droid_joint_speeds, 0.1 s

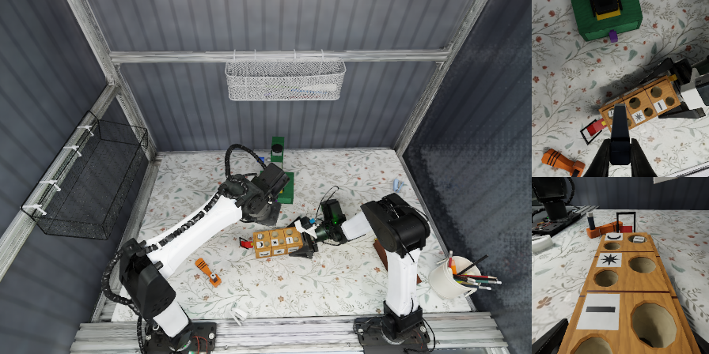R joints 20 120 45 25 -72 -47, 275 -31 35, -16 96 -23, 99 15 -3, 92. L joints -46 95 93 -67 -10 -24, 280 56 210, 36 -13 -92, -34 -94 0, 17. Camera -122 54 880, 63 -1 -77, -2 -100 -1

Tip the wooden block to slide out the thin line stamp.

[0.00, 0.01, 0.00, 0.03, 0.03, 0.01, 0.44, 0.00, 0.00, 0.00, 0.00, 0.00, 0.00, 1.00]
